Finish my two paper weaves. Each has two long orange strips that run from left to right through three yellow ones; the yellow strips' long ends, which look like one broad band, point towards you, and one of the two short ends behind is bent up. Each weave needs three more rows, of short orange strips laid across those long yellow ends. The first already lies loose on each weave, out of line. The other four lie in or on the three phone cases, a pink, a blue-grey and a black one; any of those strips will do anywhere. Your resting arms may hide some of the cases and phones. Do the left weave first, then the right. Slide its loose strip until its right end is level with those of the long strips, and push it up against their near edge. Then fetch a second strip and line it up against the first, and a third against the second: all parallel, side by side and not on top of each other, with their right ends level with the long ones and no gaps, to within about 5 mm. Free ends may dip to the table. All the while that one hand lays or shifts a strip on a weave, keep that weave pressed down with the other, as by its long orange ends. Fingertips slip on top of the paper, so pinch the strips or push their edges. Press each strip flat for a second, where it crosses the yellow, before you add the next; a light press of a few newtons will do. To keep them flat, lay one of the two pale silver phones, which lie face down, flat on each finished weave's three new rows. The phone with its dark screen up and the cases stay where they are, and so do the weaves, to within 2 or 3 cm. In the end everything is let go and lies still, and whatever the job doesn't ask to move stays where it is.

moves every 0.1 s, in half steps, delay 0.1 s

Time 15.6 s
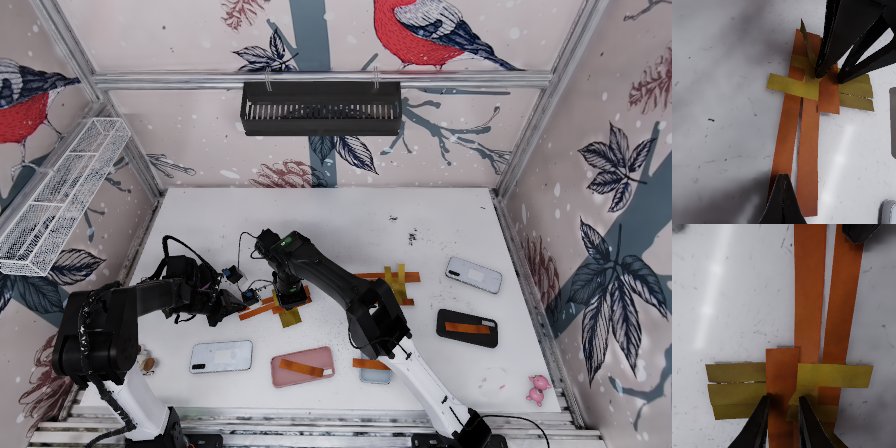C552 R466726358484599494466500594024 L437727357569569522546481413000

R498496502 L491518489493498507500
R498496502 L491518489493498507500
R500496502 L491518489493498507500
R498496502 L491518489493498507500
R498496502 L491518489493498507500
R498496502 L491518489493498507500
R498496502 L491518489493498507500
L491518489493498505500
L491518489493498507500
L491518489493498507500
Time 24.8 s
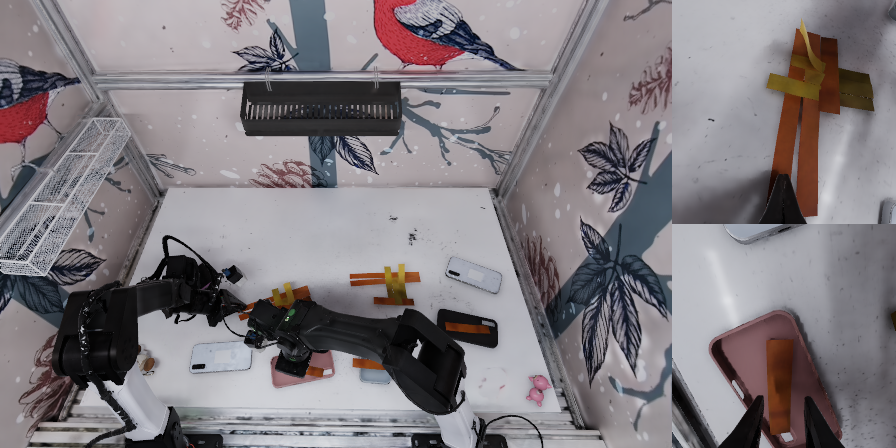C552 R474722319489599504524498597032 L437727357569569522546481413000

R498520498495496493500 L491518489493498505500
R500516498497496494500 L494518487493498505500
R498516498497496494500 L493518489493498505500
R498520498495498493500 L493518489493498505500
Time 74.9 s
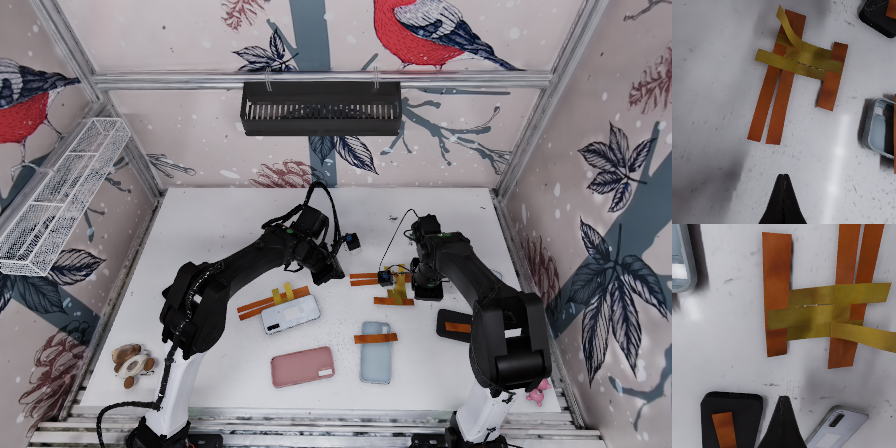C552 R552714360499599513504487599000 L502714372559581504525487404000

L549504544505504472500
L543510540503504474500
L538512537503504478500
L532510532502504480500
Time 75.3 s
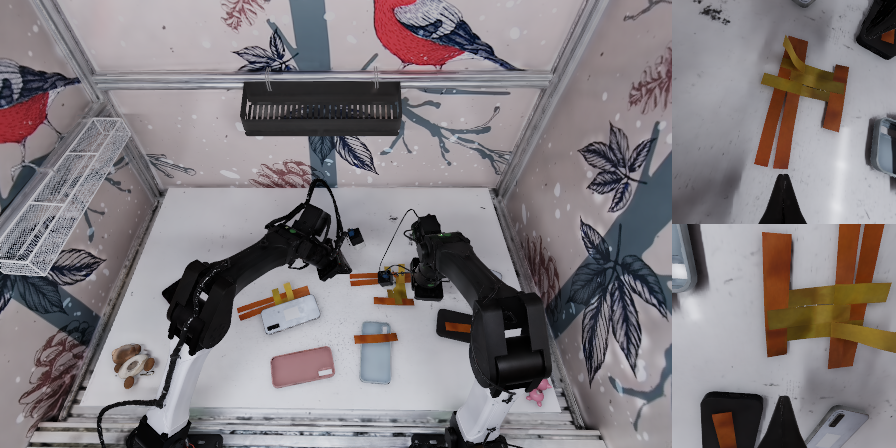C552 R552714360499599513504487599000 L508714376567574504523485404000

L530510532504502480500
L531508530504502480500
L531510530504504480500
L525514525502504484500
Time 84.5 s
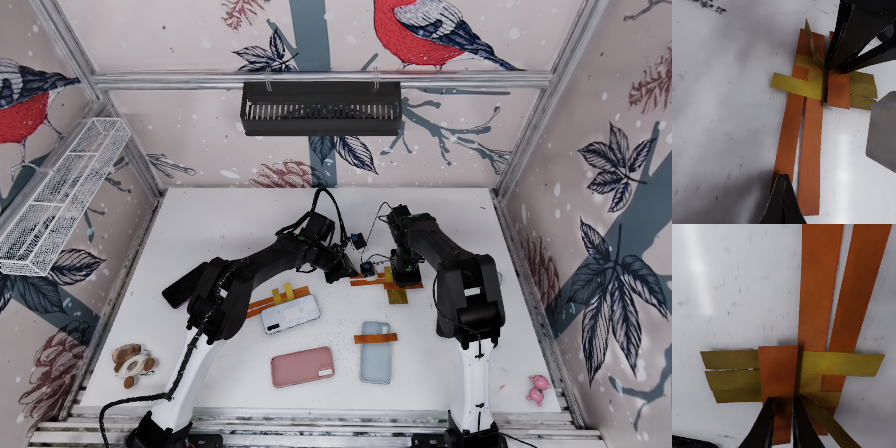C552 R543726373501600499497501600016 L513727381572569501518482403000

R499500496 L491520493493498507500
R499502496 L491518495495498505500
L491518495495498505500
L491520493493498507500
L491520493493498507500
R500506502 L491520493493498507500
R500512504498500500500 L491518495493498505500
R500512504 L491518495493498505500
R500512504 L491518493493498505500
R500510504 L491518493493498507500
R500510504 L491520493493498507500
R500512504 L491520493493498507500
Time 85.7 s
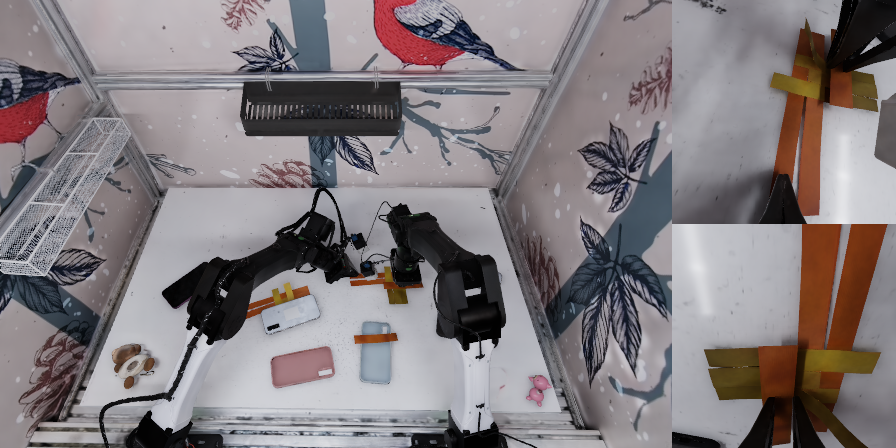C552 R543725373501600499497501600016 L513727381572569501518482403000

R500514500 L491518495495498505500
R502516498 L491518495495498505500
R500514498 L491520493493498507500
R502508498 L491520493493498507500
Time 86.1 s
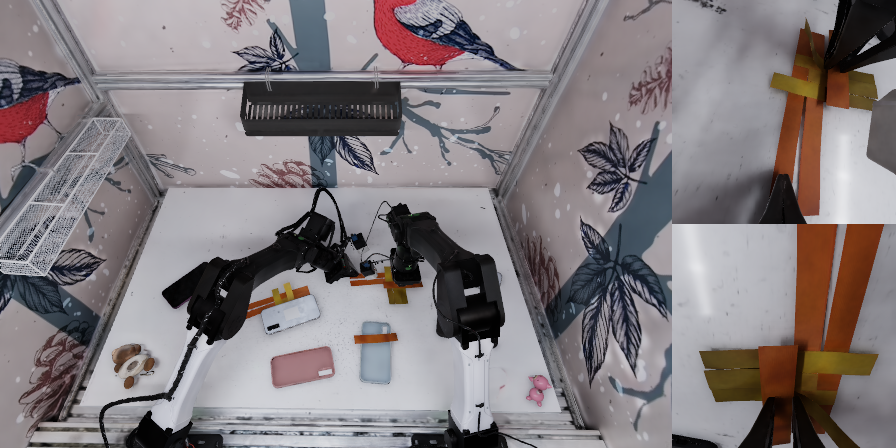C552 R543725373501600499497501600016 L513727381572569501518482403000

L491518493493498507500
L491518493493498505500
L491518495495498505500
L491520495493498505500
L491518493493498507500
R500500500500500500514 L491518493493498507500
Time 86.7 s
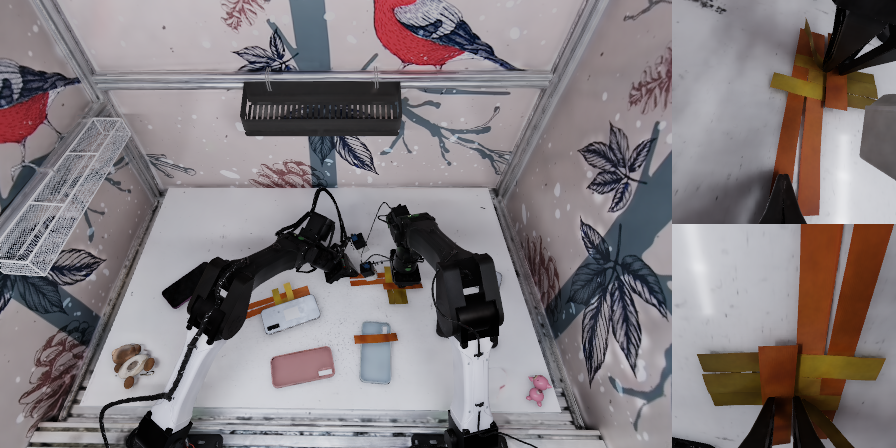C552 R543726373501600498497502600016 L513727381572569501518482403000

R500500500500500500508 L491520493493498507500
L491518495495498505500
L491518495495498505500
L491518495493498505500
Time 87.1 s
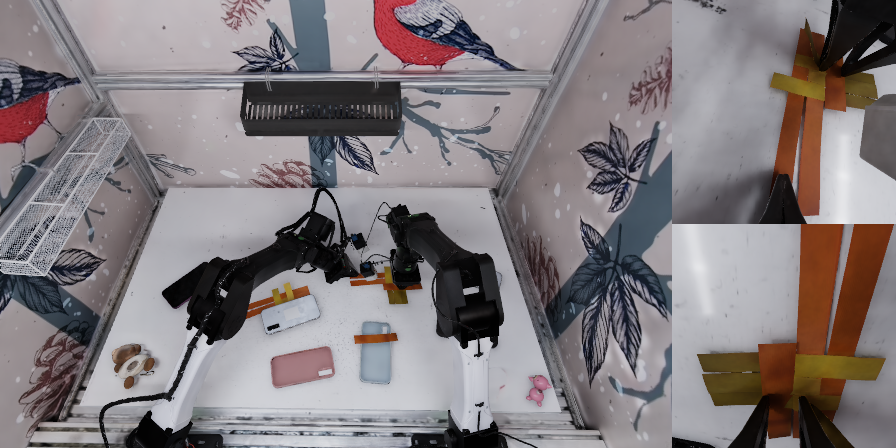C552 R543726373501600498497502600024 L513727381572569501518482403000

L491520493493498507500
L491520493493498507500
L491520493493498507500
L491518495493498505500
L491518495493498505500
L491520495493498507500
L491520493493498507500
L491518493493498505500
L491518495495498505500
L491520493493498505500
R500500500500500500476 L491520493493498507500
R500500500500500500476 L491520493493498507500
R500504498498500500492 L491520493493498507500
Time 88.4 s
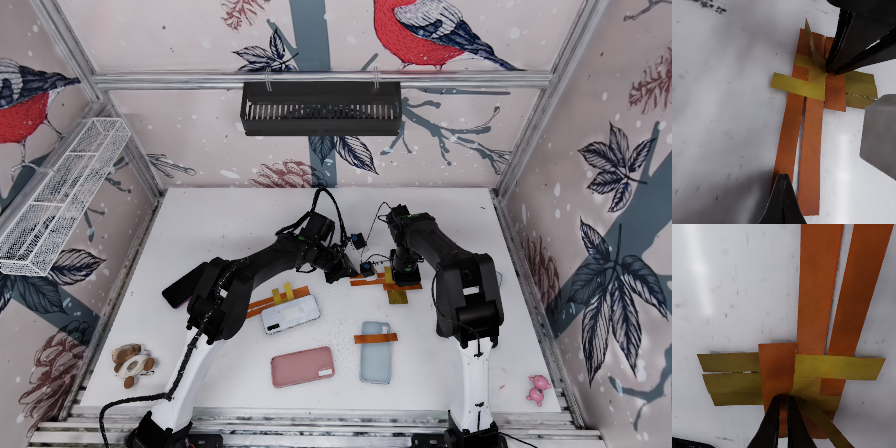C552 R543726373501600498497502600009 L513727381572569501518482403000

R500508498 L491518495493498505500
R500514496496500500500 L491518495493498505500
R501520494494500499500 L491520493493498505500
R501524494492500499500 L491520493493498507500
R501520494494500499500 L491520493493498507500
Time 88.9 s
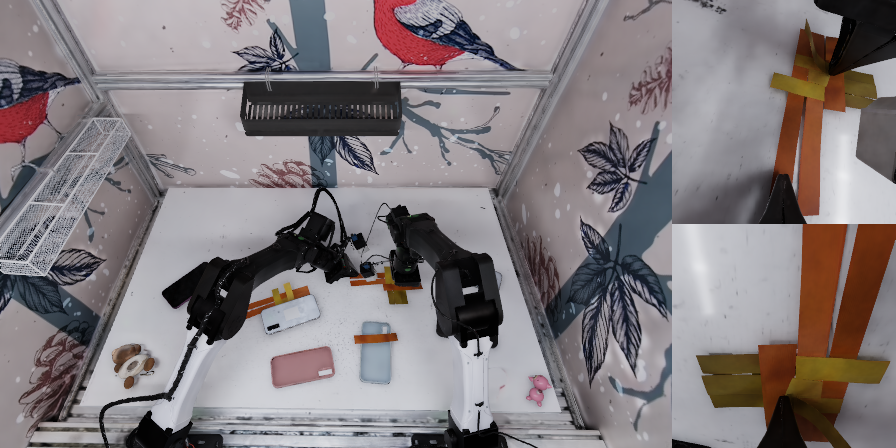C552 R543727373501600497497503600000 L513727381572569501518482403000

R501518494494500499500 L491520493493498507500
R501518494 L491518493493498505500
R501520494 L491518495493498505500
R501520494 L491520493493498507500
R501520494 L491520493493498507500
R501518494 L491520493493498507500
R501518494 L491518495493498505500
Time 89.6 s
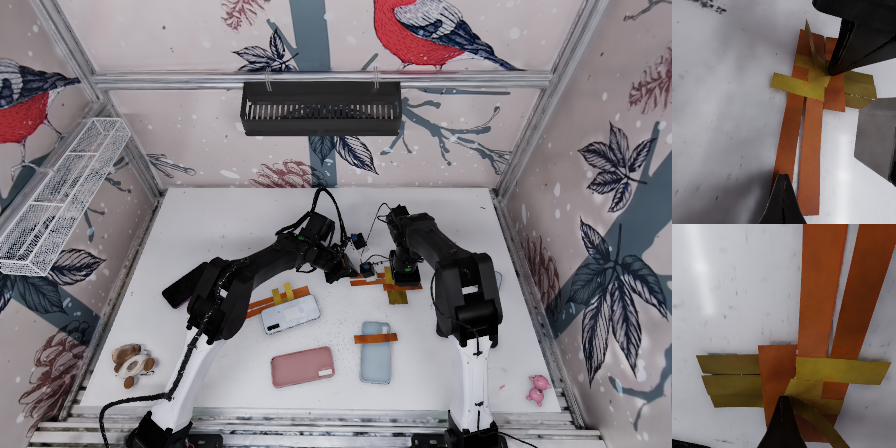C552 R543727373501600497497503600000 L513727381572569501518482403000

R501518494 L491520495495498505500
R501518494 L491520493493498505500
R501516494 L491520493493498507500
R499516494 L491520493493498507500
R499518494 L491520493493498507500
R501518494 L491520493493498505500
R501518494 L491520495495498505500
R501518494 L491520493493498507500
R501516494 L491520493493498507500
R501518494 L491520493493498507500
R501518494 L491520493493498505500
R501518494 L491520495493498505500
R501518494 L491520493493498507500
R500498500500500500500 L491520493493498507500
R497480506506500501500 L491520493493498507500
R500460504510500501500 L491520495493498505500
R500442502514500504500 L491518495495498505500
R492418467522506505500 L491520493493498505500
R484398432527512507500 L491520493493498507500
R470396416527512507500 L491520493493498507500
R458406432531508510500 L491520493493498505500
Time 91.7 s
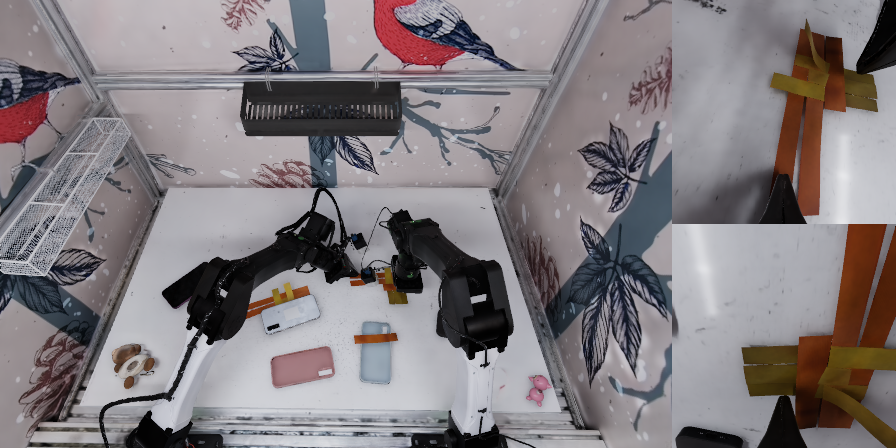C552 R542722364501600499498501600000 L513727381572569501518482403000

R455432442527508509500 L491518495493498505500
R471460460517508508500 L491520493493498507500
R471470458515506508500 L491520493493498507500
R467472454517506508500 L491520493493498505500
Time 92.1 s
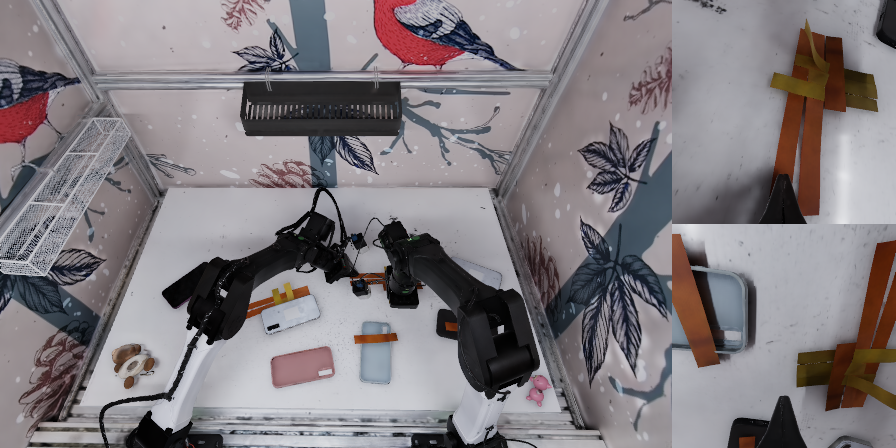C552 R536714354498600507499493600000 L513727381572569501518482403000

R465474437517504510500 L491520493493498505500
R467468456517502508500 L491520493493498505500
R473470471517504510500 L491520493493498507500
R477478477515504508500 L491520493493498507500
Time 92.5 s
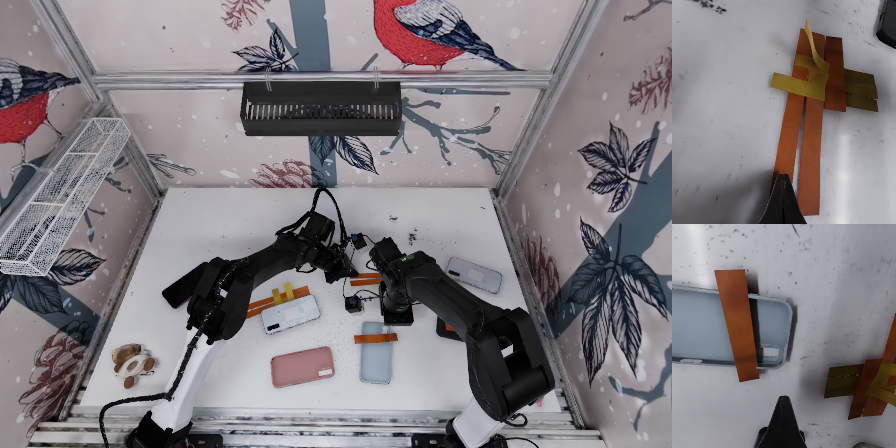C552 R532714344496600508498492600000 L513727381572569501518482403000

R481484472513504508500 L491520493493498505500
R481482475513502508500 L491518495493498505500
R484480484513502508500 L491520493493498505500
R487478490513502508500 L491520493493498505500
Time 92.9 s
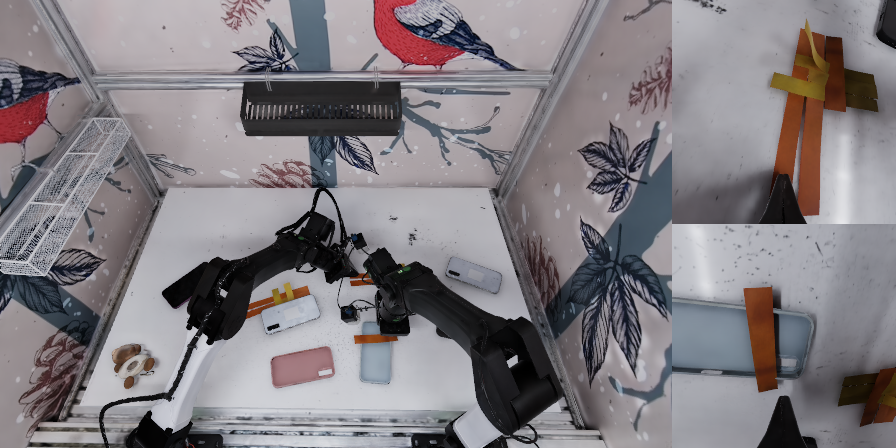C552 R529715338495599509497490600000 L513727381572569501518482403000

R487480490513502508500 L491520493493498505500
R487478490513502508500 L491520493493498505500
R487478490513502508500 L491520493493498505500
R487478492513502508500 L491520493493498505500
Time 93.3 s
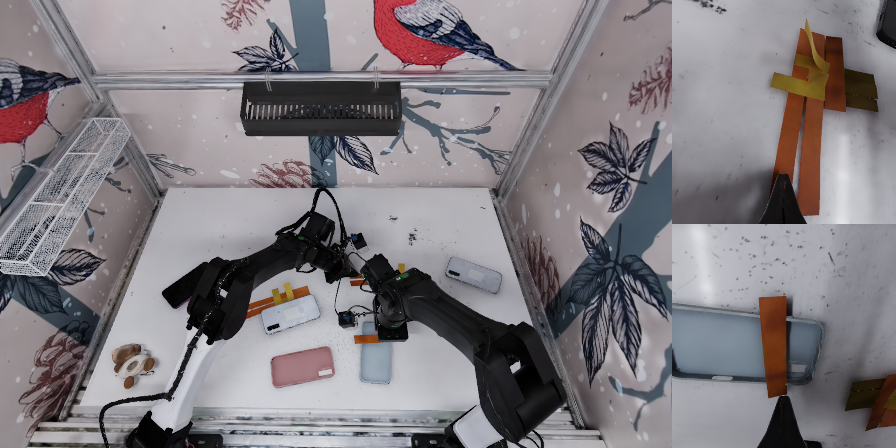C552 R527716336494599510497490599000 L513727381572569501518482403000

R492478497511502507500 L491520493493498507500
R496478501511504505500 L491520493493498505500
R495478505511504505500 L491520493493498505500
R497478506511504505500 L491520493493498505500
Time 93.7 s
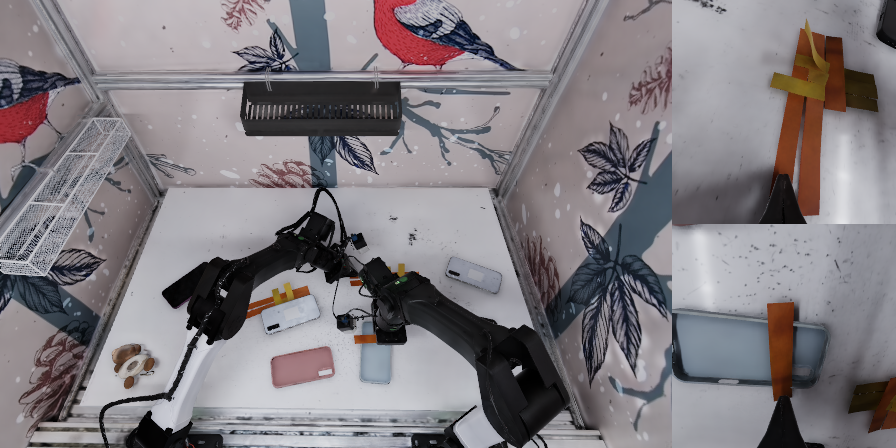C552 R526716334494599510497490599000 L513727381572569501518482403000

R497478506511502505500 L491520493493498505500
R497478506511502505500 L491520493493498505500
R497480506509502505500 L491520493493498505500
R498488504508502503500 L491520493493498505500
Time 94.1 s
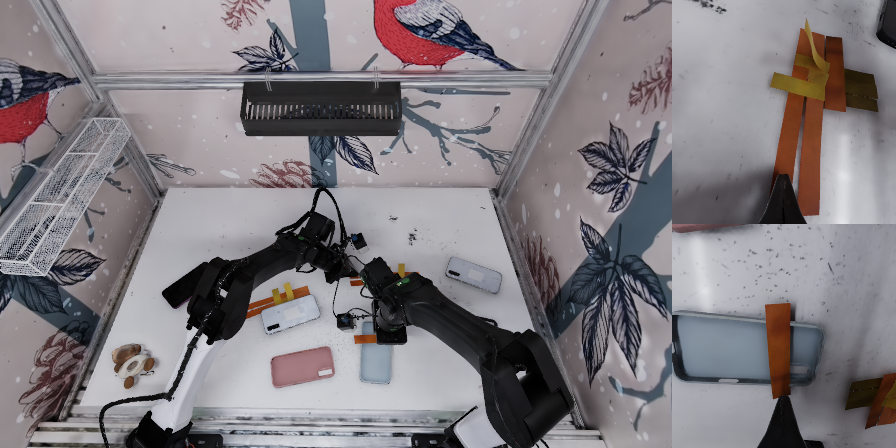C552 R526714335492599513498487599000 L513727381572569501518482403000

L491520493493498505500
L491520493493498505500
L491520493493498505500
L491520493493498505500
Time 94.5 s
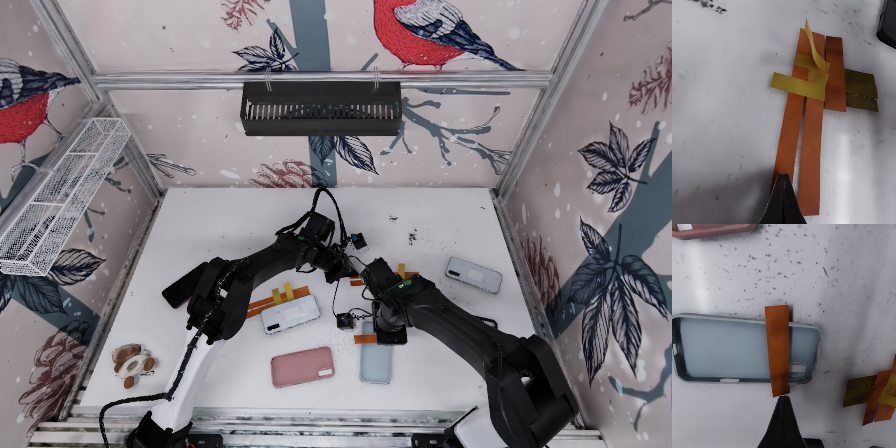C552 R525713334491599515498485599000 L513727381572569501518482403000

L491520493493498505500
L491520493493498505500
L491520493493498505500
R488512501494496497533 L491520493493498507500
R475524503489494493533 L491520493493498507500
R465534504485492490522 L491520493493498505500
R461536509483492490500 L491520493493498505500
R472522511489494495500 L491520493493498505500
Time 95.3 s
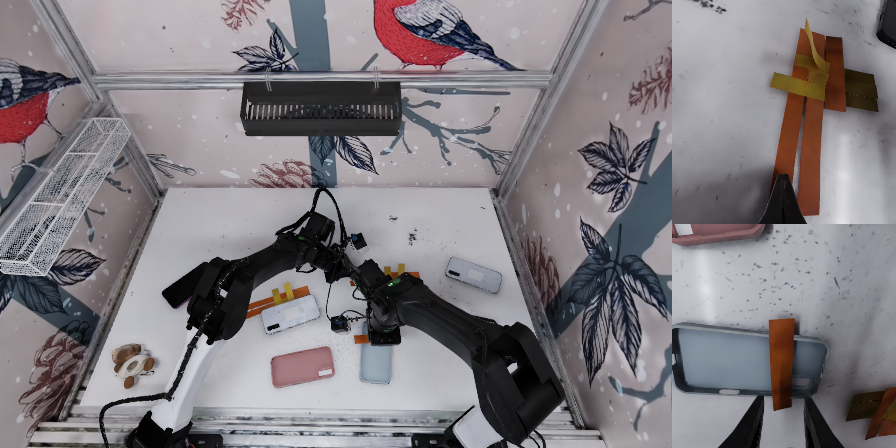C552 R522717334494599510494490599032 L513727381572569501518482403000

R485520508491498495500 L491520493493498505500
R496522503491500495500 L491520493493498505500
R498524502489500493500 L491520493493498505500
R496518503491500495500 L491520493493498505500
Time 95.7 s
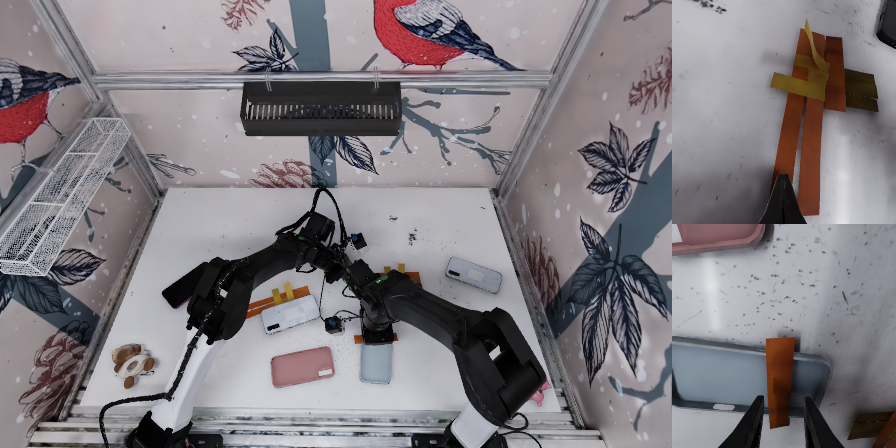C552 R520720335497600506493494600032 L513727381572569501518482403000

R495514505493500495500 L491520493493498505500
R496514503493500495500 L491520493493498505500
R498518502491500495500 L491520493493498505500
R498522500491500493500 L491520493493498505500
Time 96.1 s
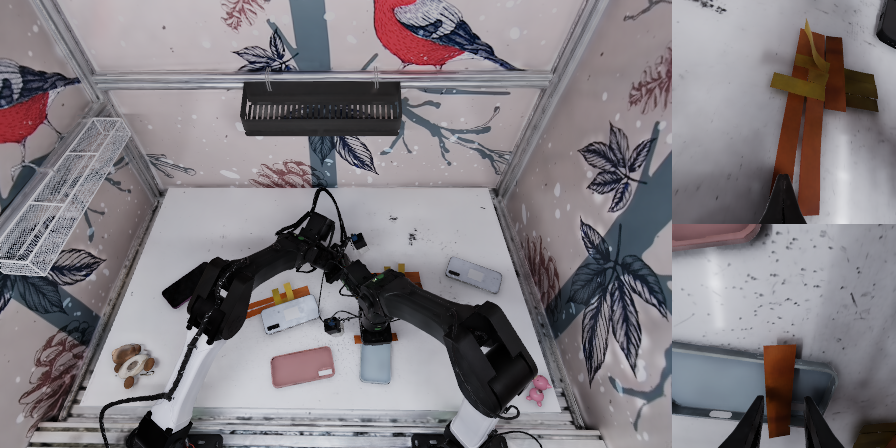C552 R520723335498600503493497600032 L513727381572569501518482403000

R498522500491500493500 L491520493493498505500
R498514502493500495500 L491520493493498505500
R498508504494500497500 L491520493493498505500
R498504504 L491520493493498505500
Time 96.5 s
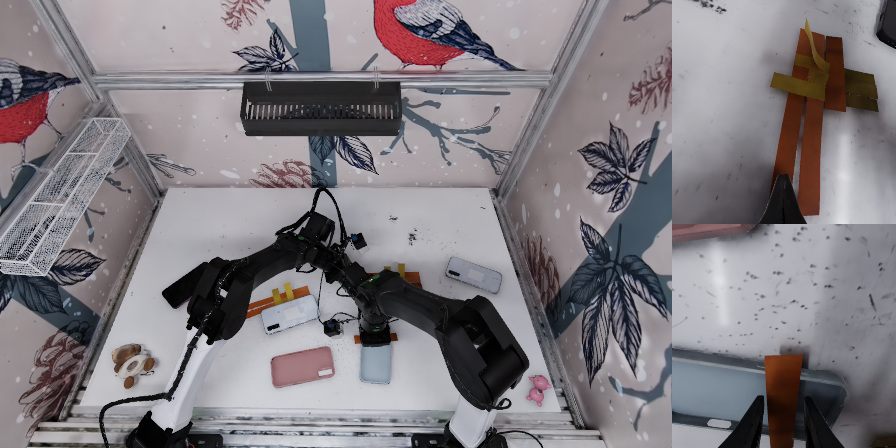C552 R520725335501600500493500600032 L513727381572569501518482403000

R498502504 L491520493493498505500
R498504504 L491520493493498505500
R498504504 L491520493493498505500
L491520493493498505500
R502502496 L491520493493498505500
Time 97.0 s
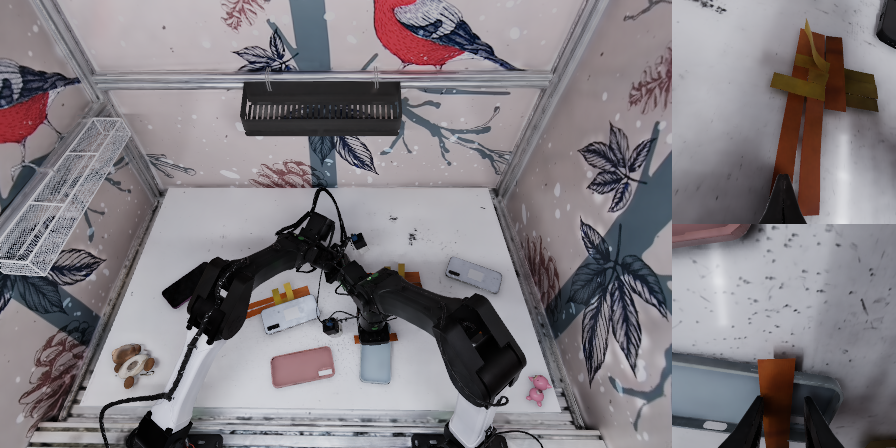C552 R519726336500600500493500600032 L513727381572569501518482403000

R505500495 L491520493493498505500
R502500496 L491520493493498505500
L491520493493498505500
L491520493493498505500
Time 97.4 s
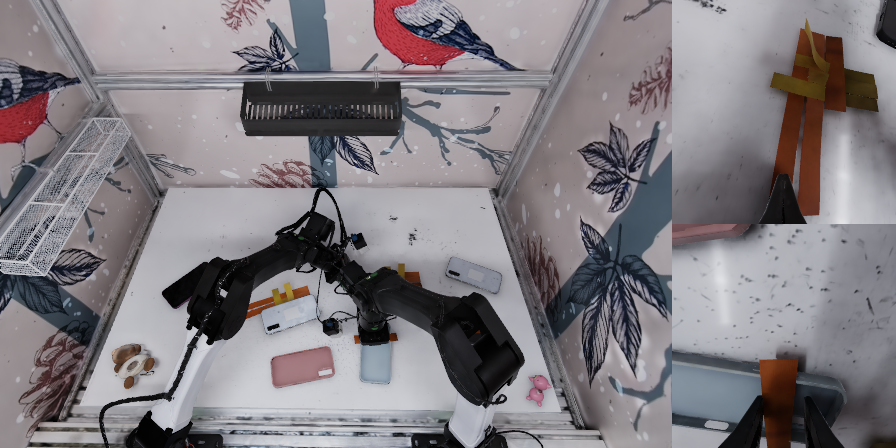C552 R520726335501600499493501600032 L513727381572569501518482403000

L491520493493498505500
R500500500500498500478 L491520493493498505500
R500500500500498500478 L491520493493498505500
R500500500500500500487 L491520493493498505500
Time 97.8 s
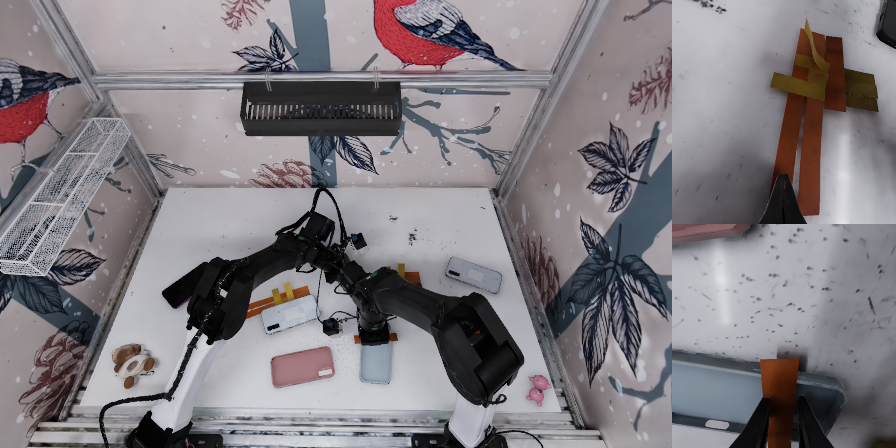C552 R520726335502600499493501600019 L513727381572569501518482403000

R500500500500500500495 L491520493493498505500
R500500500500500500495 L491520493493498505500
R500500500500500500495 L491520493493498505500
R495482505505500505505 L491520493493498505500
R493464509511500507500 L491520493493498505500
R495436505520500515500 L491520493493498505500
R500410502528500520500 L491520493493498505500
R517422524524504515500 L491520493493498505500
